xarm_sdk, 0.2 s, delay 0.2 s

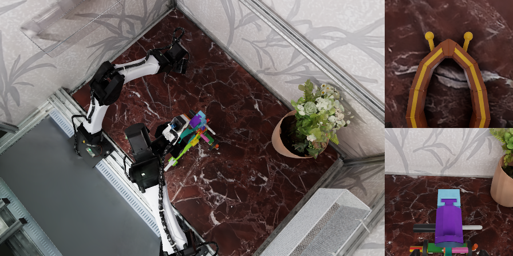R 286 -15 364, 89 -3 -45, -1 -100 4, 46. L 520 318 26, 41 27 -87, 52 -85 -1, 91. Camera 179 -152 1166, 15 15 -98, 71 -70 0
right.set_servo_cartesian([286.1, -15.3, 364.4, 174.4, -63.0, 4.3])
right.set_gripper_position(417)
left.set_servo_cartesian([519.5, 318.1, 25.9, -179.0, -29.5, 30.9])
left.set_gripper_position(821)

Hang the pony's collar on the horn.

right.set_servo_cartesian([286.2, -15.5, 364.7, 174.4, -63.0, 4.3])
right.set_gripper_position(414)
left.set_servo_cartesian([528.0, 322.6, 16.9, -180.1, -29.8, 30.5])
left.set_gripper_position(830)
